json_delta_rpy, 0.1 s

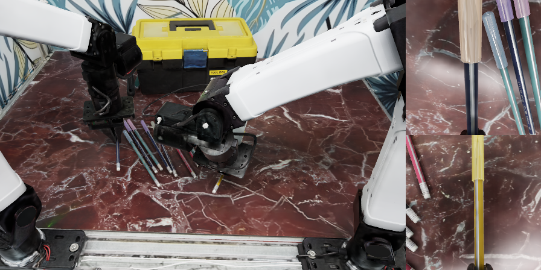R 177 -64 61, 45 -20 -87, -39 -92 1, 6. L 243 189 63, -1 0 -100, 25 -97 0, 6. Camera -214 -4 534, 71 -1 -70, 2 -100 3

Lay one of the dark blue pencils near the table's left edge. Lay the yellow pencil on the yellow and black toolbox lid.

{"right": {"position": {"x": 1.2, "y": 1.9, "z": 3.9}, "rotation": {"roll": 1.8, "pitch": -0.5, "yaw": 1.2}, "grip": 0.00}, "left": {"position": {"x": -1.4, "y": 25.0, "z": 0.6}, "grip": 0.00}}
